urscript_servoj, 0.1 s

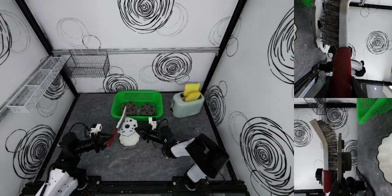R joints 39 87 20 66 -30 92, 241 1 179, 36 93 0, -2 1 -100, 6. L joints -12 25 15 5 58 -90, 164 126 230, 35 -94 -5, 9 -2 100, 31. Camera -148 -69 882, 67 1 -74, 0 -100 -1
servoj([0.6765, 1.5122, 0.3532, 1.1603, -0.5160, 1.6030]) # right
rq_move(239) # right
servoj([-0.2065, 0.4357, 0.2542, 0.0865, 1.0115, -1.5627]) # left
rq_move(168) # left

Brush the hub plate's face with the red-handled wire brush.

servoj([0.6798, 1.5057, 0.3492, 1.1745, -0.5107, 1.6033]) # right
rq_move(255) # right
servoj([-0.3002, 0.4735, 0.2145, 0.1201, 0.9192, -1.6043]) # left
rq_move(255) # left
